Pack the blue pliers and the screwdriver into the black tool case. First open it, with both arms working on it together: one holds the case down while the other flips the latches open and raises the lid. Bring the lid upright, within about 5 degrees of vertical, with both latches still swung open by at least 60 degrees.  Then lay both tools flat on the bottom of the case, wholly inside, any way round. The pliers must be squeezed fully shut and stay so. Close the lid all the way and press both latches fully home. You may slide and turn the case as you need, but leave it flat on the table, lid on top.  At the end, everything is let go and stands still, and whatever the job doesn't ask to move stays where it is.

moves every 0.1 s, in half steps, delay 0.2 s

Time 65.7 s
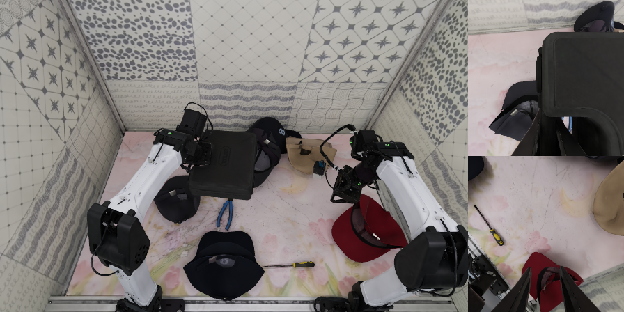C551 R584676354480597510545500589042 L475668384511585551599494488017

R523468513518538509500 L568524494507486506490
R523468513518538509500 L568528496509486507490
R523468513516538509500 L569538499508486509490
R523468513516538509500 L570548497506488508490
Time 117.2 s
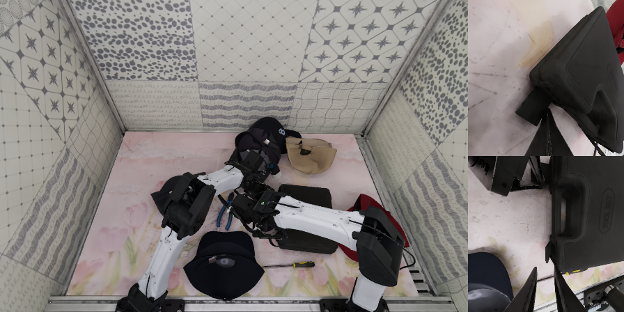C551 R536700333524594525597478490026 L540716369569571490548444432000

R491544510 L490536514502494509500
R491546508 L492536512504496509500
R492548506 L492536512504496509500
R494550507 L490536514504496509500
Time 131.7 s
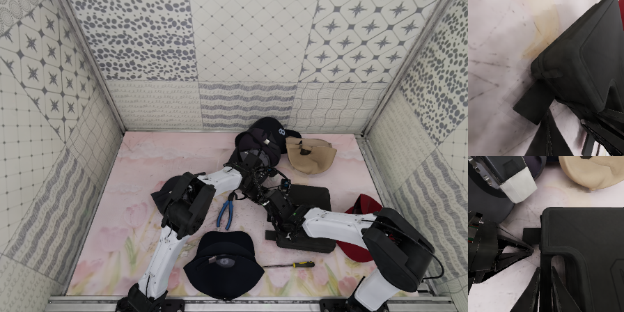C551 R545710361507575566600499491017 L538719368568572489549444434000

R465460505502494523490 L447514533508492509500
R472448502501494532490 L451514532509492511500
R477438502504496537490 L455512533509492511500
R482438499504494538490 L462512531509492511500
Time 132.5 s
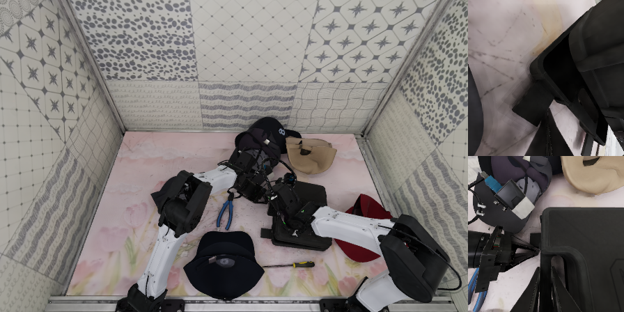C551 R543702362493573568598517491017 L535719370571570489547441434000

R487464496502494521490 L467512528509492511500
R488464497502494521490 L467512528509492511500
R487464496502494521490 L467512528509492511500
R487466496502494521490 L467512528509492513500
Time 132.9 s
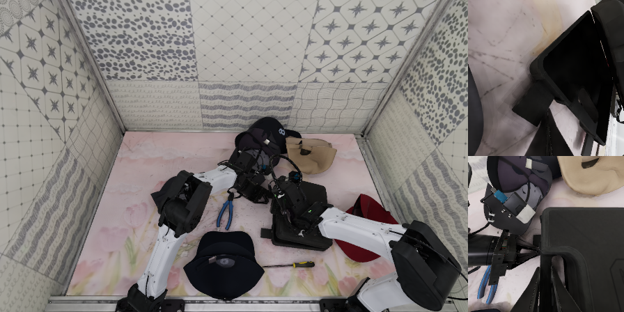C551 R544699362488572568597524491017 L535719370571570489547441434000

R486470498501494517490 L465512527509492513500
R484476498501494513490 L467512528509492513500
R482480497501494511490 L467512528509492511500
R482480497501494511490 L467512528509492511500
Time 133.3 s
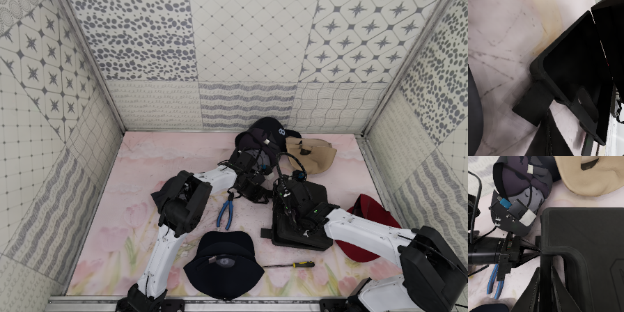C551 R544697362485571569595529491017 L535719370571570489547441434000

R482480497501494511490 L467512528509492511500
R482480497501494511490 L467512528509492513500
R482480497501494511490 L467512528509492513500
R482480497501494511490 L467512528509492511500
R482482497502494509490 L467512528509492511500
R484486498500494506490 L467512528509492511500
R486490498501494504490 L468512526509492513500
R486490498501494504490 L468512526509492513500
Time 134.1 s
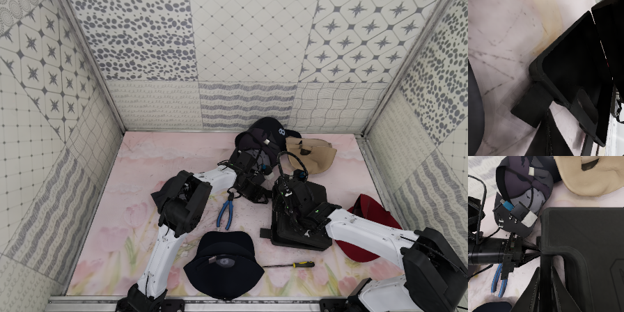C551 R544696362483570569595531491017 L535719370571570489547441434000

R486490498501494504490 L468512526509492513500
R486490498501494504490 L469512529509492511500
R486492498501494504490 L469512529509492511500
R486492498501494504490 L469512529509492511500
R486492498501494504490 L467512528509492511500
R486492498 L468512526509492513500
R486492498 L468514526509492513500
R486492498 L470514527509492513500
R486494498 L469512529509492511500
R488494499 L469512529509492511500
R488494499 L470512527509492511500
R488492499 L470514527509492511500
R486492498 L468514526509492513500
R488494499 L470514527509492513500
R488494499 L470514527509492513500
R484494499 L477498514509492511500
R480494498 L485482500509492511500
R480494498 L488462499509492511500
R484494499 L491440502508494509500
R487494502 L493434523509494505500
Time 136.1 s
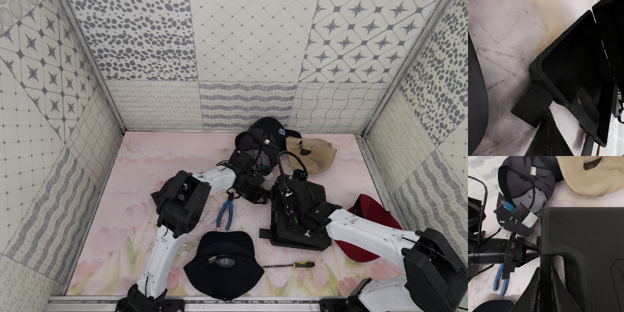C551 R543695362481570569594533492017 L533719369569572490550443434000

R489494503 L501426540508498500500
R491494504 L509432557512498495500
R491494504 L511452563512500493500
R491494504 L503498540505500497500
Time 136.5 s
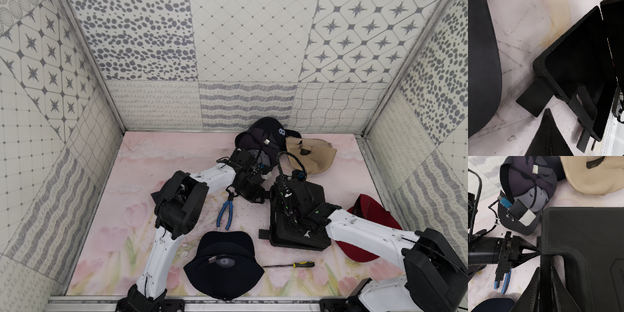C551 R543695361481570568594533493017 L531715370565576491554446436000

R491494504 L495530524
R491494504 L496522513
R491494504 L502510515507502496500
R491494504 L501510517508502494500
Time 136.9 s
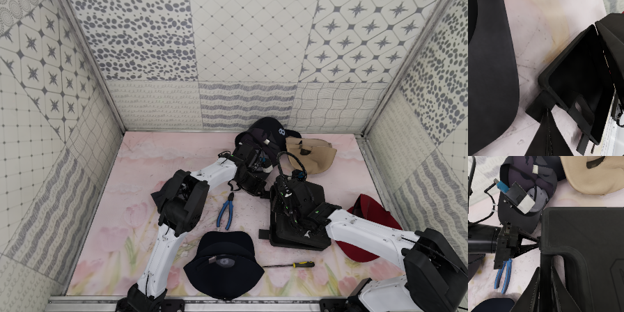C551 R543695361481570568594533493017 L532714375565576492555446436000

R491494504 L501518517508502494500
R491494504 L502518515507502496500
R491494504 L500522515507500498500
R493496504 L498530514506500500500
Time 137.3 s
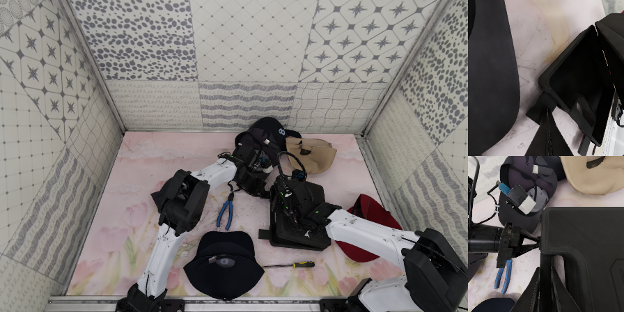C551 R542695361481570568594533493017 L533715375566574492554445436000

R495496505 L499534512
R495498505 L497540512
R495498505 L495542511
R495498505 L493542509503500505500
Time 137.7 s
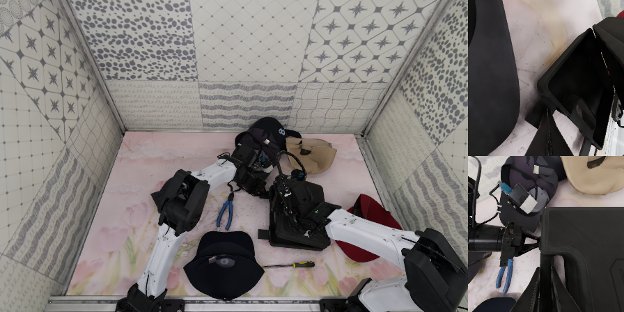C551 R542695361480570568594533493017 L533715376568573493552445435000

R495498505 L493542509502500507500
R496498505 L492542506502500507500
R497498503 L492542506502500507500
R497496503 L492542506502500507500
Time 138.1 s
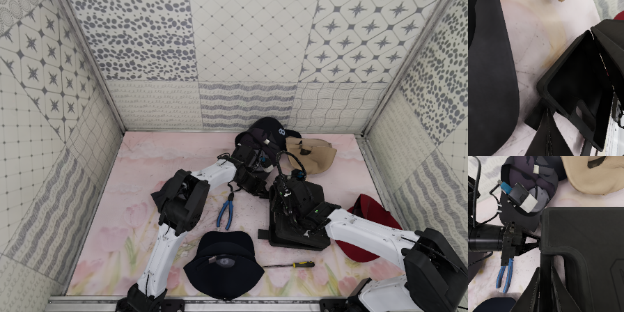C551 R542695361480570568594533493017 L534715376569572493551445434000

R497496503 L492542506502500507500
R497496503 L492542506502500507500
R497496503 L492542506502500507500
R497496503 L492542506502500507500
R497496503 L490542505502500507500
R497496503 L490542505502500507500
R497496503 L490542505502500507500
R497496503 L490542505502500509500
R497496503 L490542505502500509500
R497496503 L490542505502500509500
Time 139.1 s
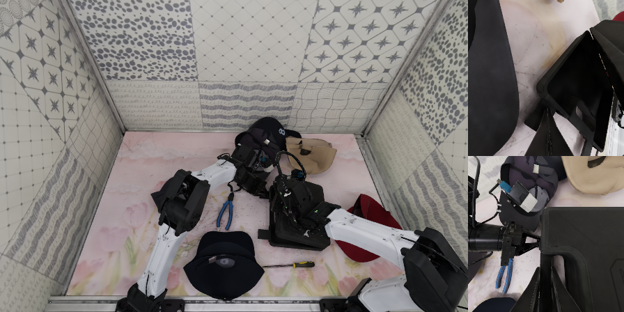C551 R542695361480570568594533493017 L534715376570572494551445434000

R497496503 L490542505502500509500
R497496503 L490542505502500509500
R497496503 L490542505502500509500
R497496503 L490542505502500509500
R497498503 L490542505502500509500
R497498503 L490542505500498508500
L490542505500498508500
L490542505500498508500
L490542505500500508500
R498496501 L488542505500498508500
R506480500503500511490 L490542505500498508500
R516464501504500524490 L491542504500500508500
R525448499505500535490 L491542504500500508500
R531442494505500541490 L489542503500500508500
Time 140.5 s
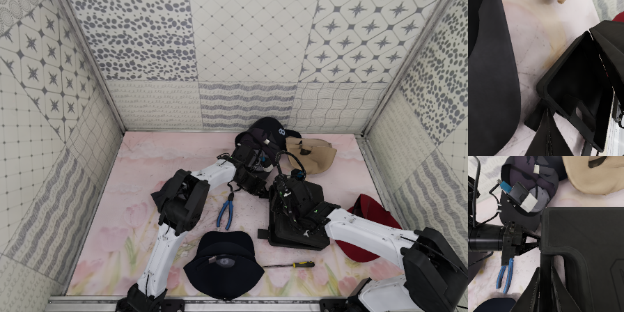C551 R542694362479570568594535493017 L534715377570572494551445434000

R536448491503502540490 L489542501500500508500
R538454492504502538490 L489542501500500508500
R542456491504502538490 L489542501500500508500
R544458492504502538490 L491542502500500508500
